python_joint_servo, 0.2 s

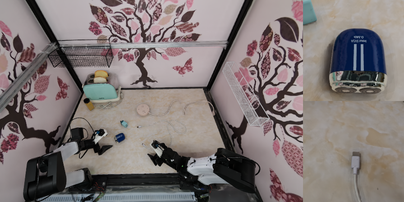R joints 62 71 5 37 11 5, 167 -61 50, 57 66 -49, 76 -65 1, 70. L joints 16 74 22 -16 53 64, 235 234 51, 43 -70 -57, -86 -51 -1, 90. Camera -123 -56 869, 64 0 -77, -2 -100 -1
right.servo_j([1.078, 1.246, 0.082, 0.644, 0.189, 0.094])
right.gripper.move(0.070)
left.servo_j([0.287, 1.290, 0.376, -0.286, 0.925, 1.123])
left.gripper.move(0.090)

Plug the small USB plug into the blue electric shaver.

right.servo_j([1.079, 1.246, 0.085, 0.647, 0.190, 0.096])
left.servo_j([0.291, 1.289, 0.388, -0.334, 0.966, 1.146])
